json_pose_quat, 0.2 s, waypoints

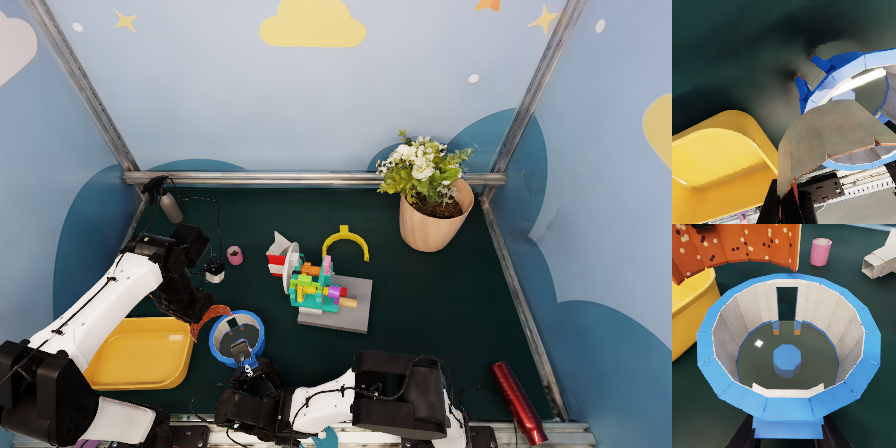R 152 132 58, 75 43 -50, 50 -87 0, 38. L 227 247 142, -4 0 -100, -42 -91 2, 3. Camera -117 -63 898, 63 0 -77, 0 -100 0
{"right": {"position": [0.152, 0.132, 0.058], "rotation": [0.127, -0.837, -0.223, -0.484], "gripper": 0.038}, "left": {"position": [0.227, 0.247, 0.142], "rotation": [0.005, 0.977, -0.215, -0.019], "gripper": 0.003}}

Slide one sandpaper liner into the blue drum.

{"right": {"rotation": [0.126, -0.838, -0.227, -0.480], "gripper": 0.000}, "left": {"position": [0.239, 0.218, 0.147], "rotation": [0.002, 0.896, -0.444, -0.001], "gripper": 0.000}}
